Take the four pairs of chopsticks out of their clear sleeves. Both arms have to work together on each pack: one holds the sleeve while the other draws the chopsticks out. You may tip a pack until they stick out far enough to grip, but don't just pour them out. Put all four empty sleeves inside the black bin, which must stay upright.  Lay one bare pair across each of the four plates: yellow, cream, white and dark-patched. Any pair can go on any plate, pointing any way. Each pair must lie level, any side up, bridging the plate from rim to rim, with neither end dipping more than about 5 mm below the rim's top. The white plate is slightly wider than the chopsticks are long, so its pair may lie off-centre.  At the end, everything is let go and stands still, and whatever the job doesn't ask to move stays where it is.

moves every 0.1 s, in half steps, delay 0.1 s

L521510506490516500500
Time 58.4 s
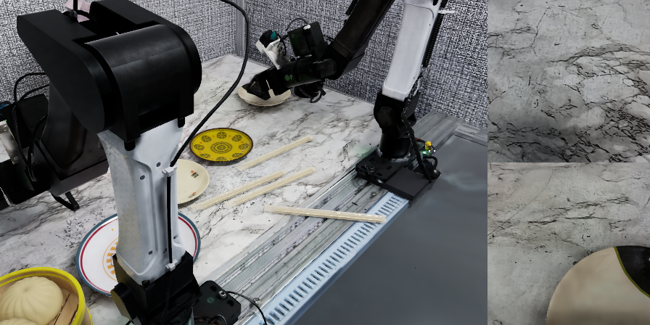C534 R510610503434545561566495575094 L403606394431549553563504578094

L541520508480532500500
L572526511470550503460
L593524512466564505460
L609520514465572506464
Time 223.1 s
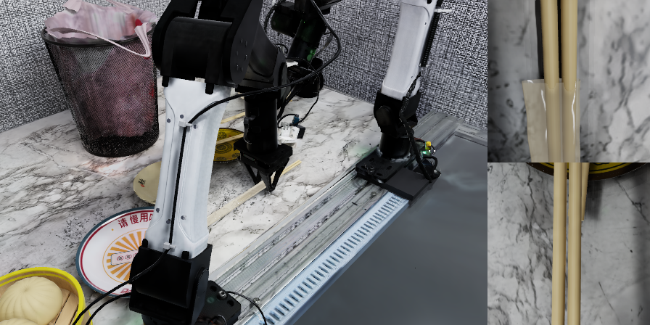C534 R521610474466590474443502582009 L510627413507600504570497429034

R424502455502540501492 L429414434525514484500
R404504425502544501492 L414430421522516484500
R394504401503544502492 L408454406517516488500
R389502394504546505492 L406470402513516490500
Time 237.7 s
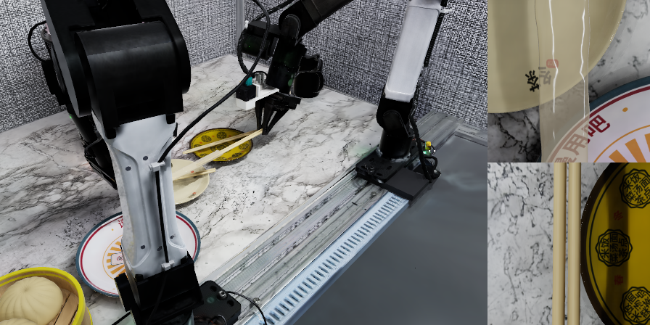C534 R510615448471590469428501570009 L453613387518597517570500428014

R553492532498492499492 L489498464501504498500
R540492523498496499492 L493498472500500497500
R532492517498500499492 L498500476
R522492507 L506500482
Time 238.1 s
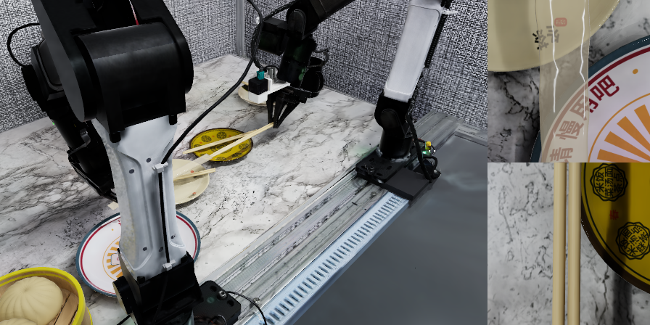C534 R516615455471591469429501570009 L448613384517597518571501429014

R517490500 L511500486
R512490497 L514500488
R510490497 L514500488
R510490497 L514500488
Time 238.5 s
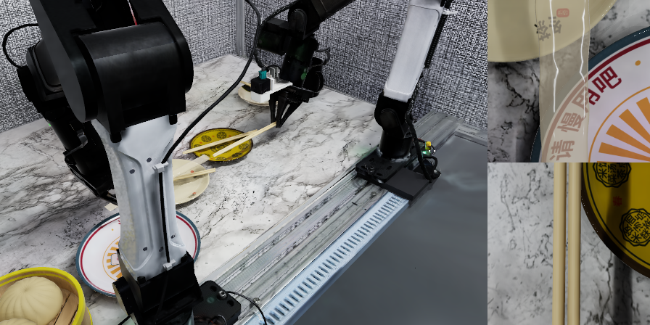C534 R517615456472591469429503571009 L447613383517597518571501429014

R510488497 L514500488
R508490499 L510502490
R506494499 L506502495
hold
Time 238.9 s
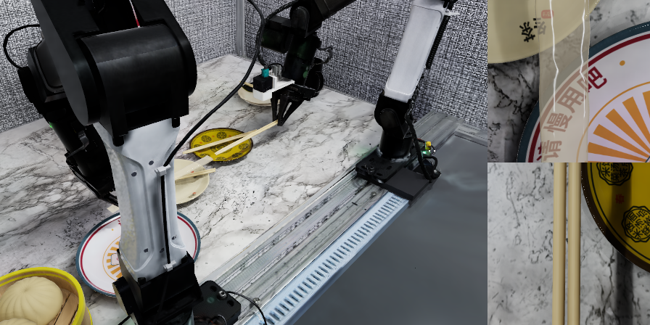C534 R518614456471591469429502570009 L449613382518597518570500429014

hold
hold
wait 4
L494478501502498504500
L490456500502498507500
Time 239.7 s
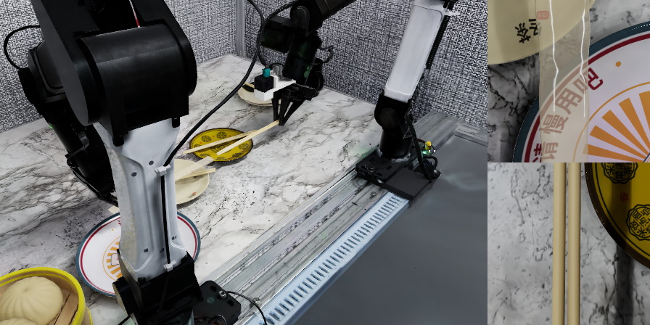C534 R518614455472591468429502570009 L449613382519597518570500429014

L474412508509498514500
L457376520513498522500
L443348530520498530500
L440340527519498534500
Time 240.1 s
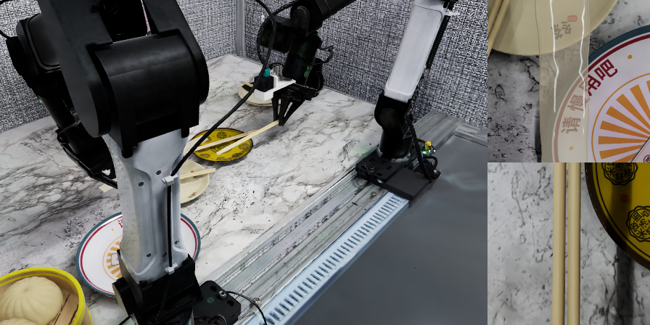C534 R518614455472590468429502570009 L446599384512596525570509430014

L438340523518496536500
L436340525517496538500
L431342526517496540500
L426344529516494542500
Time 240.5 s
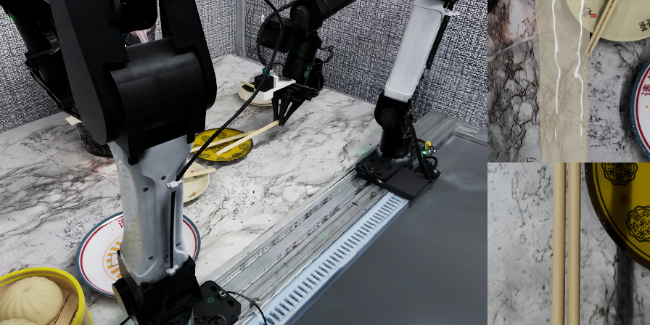C534 R518614455472590468429502570009 L437572390494591540567533434014

L415354536512492547500
L406358542510490550500
L388368556506488562500
L377374568503486570500
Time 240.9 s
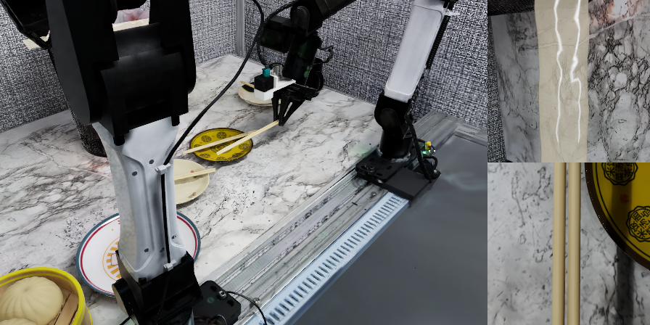C534 R518614455472590468429502570009 L425546397473582550558556440014

L372406581491488576500
L372430591482488581500
L384460601473488582500
L397472608469488584500
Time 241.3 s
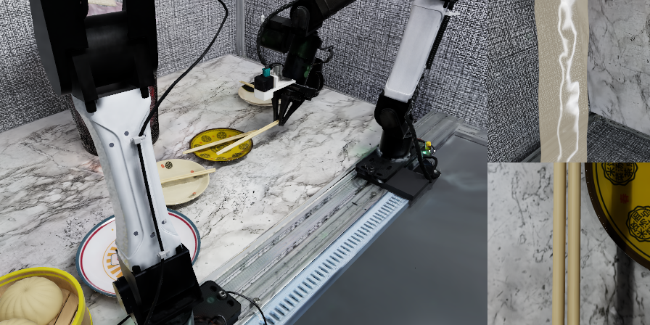C534 R518614455472590468429502570009 L408533410447570547537570439014

L427480628469492582500
L449480644472494581500
L480496653475496574500
L503514650475498566500
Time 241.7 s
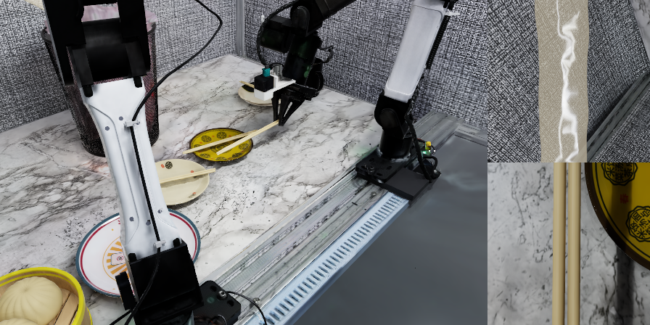C534 R518614455472590468429502570009 L401536431427557538511564424014

L512534627478496553500
L514544608480494543500
L507550580485490534500
L502552564490488527500
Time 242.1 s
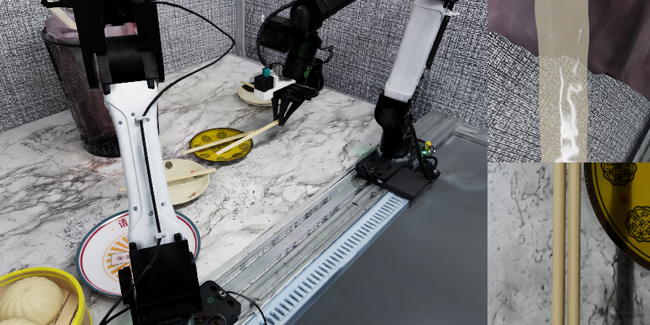C534 R518614455471590468429502570009 L406548452419548534493550414014

L498554546490488523500
L497554540493488520500
L495552534494488515500
L498554533495488514500
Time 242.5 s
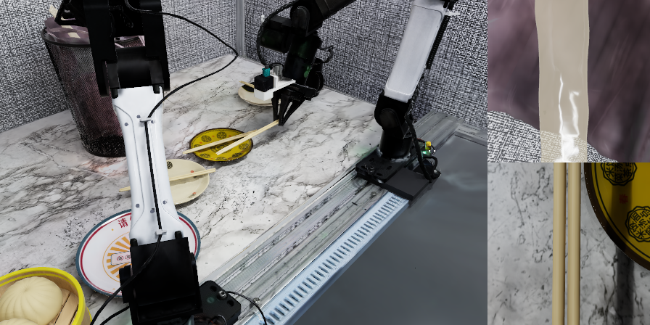C534 R518614455471590468429502570009 L407558458416545529491541409014

L498548529496490512500
L498536519496490512500
L498514513502490511500
L497504510504490511500
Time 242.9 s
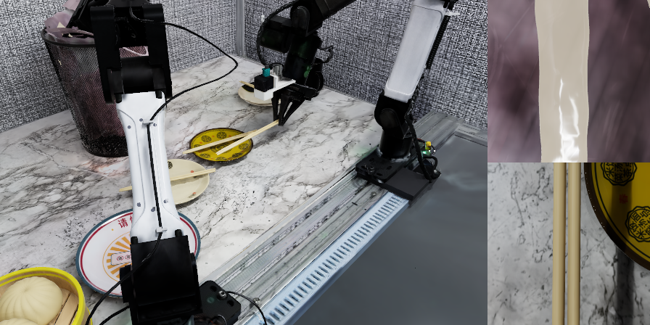C534 R518614455471590468429502570009 L407566461415546525492536407014

L498498509504492511500
L500498507504492511500
L500498507504492511500
L500498507504492511500
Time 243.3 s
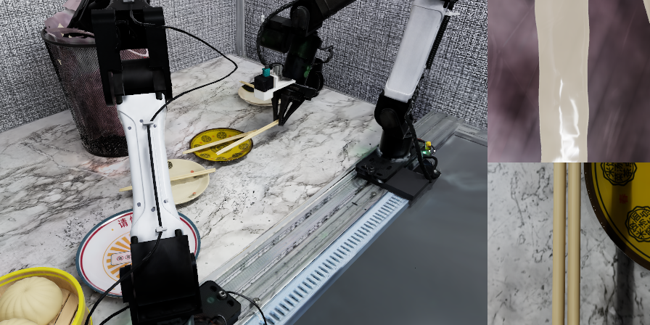C534 R518614455471590468429502570009 L407566462414545525492535407014

L500500507504494508500
L498502506504496505500
L495502504505496504500
L496498502
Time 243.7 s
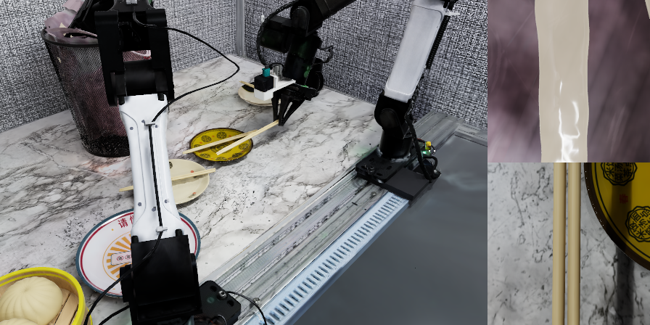C534 R518614455471590468429502570009 L407566462412542523493536407014

hold
hold
L500504500
L501504498
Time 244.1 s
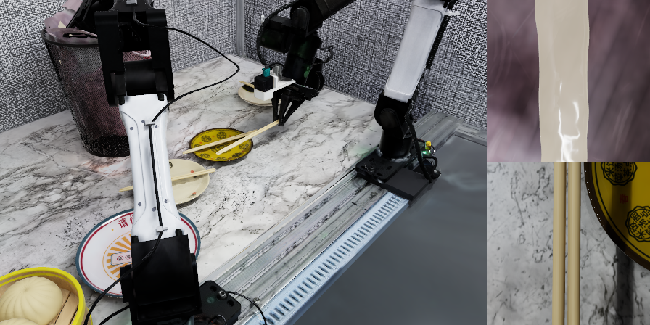C534 R518614455471590468429502570009 L407566463411540523493538408014

L501504498
hold
hold
L500492500
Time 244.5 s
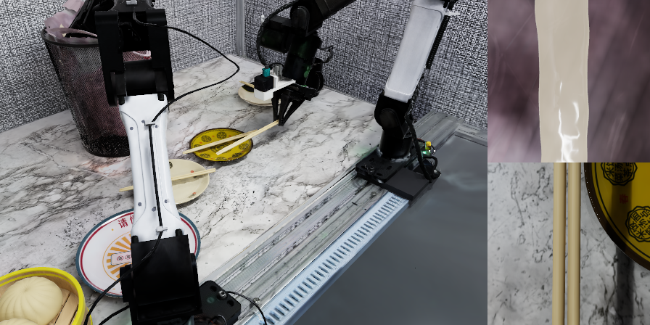C534 R518614455471590468429502570009 L407567462412541522494537407014

L500492500
L500492500
L500492500
L500492500
L500494500
L501494498
L501498498
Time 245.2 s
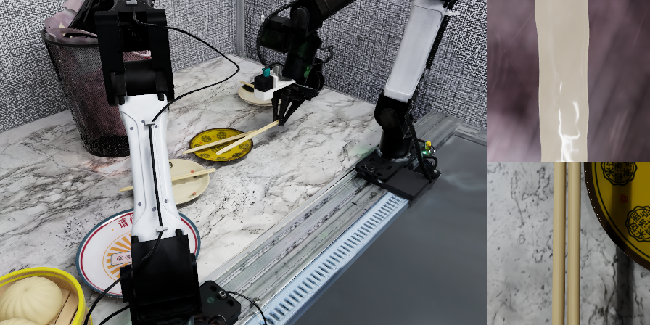C534 R518614455471590468429502570009 L407567463411541522494537407014

hold
R490498490500506500492 L502496501500502500520
R480498483500512497492 L502496501500502500520
R468494466500516497492 L502474501509502502513
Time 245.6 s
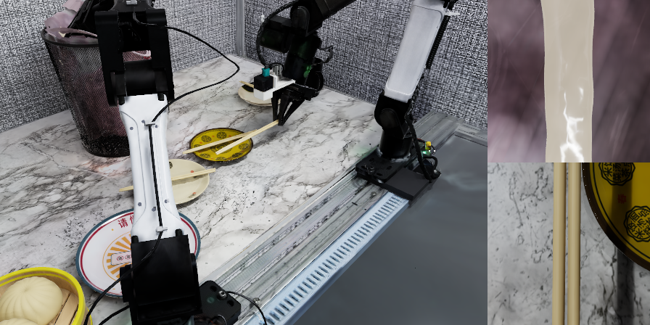C534 R518614455471590468429502571009 L407567463411541522494537407027

R458492449500516497492 L499452502515500504500
R447488430502514497492 L495414486526500505500
R440484420504516498492 L490374473536498505500
R435480414503514500492 L480364433537492498500
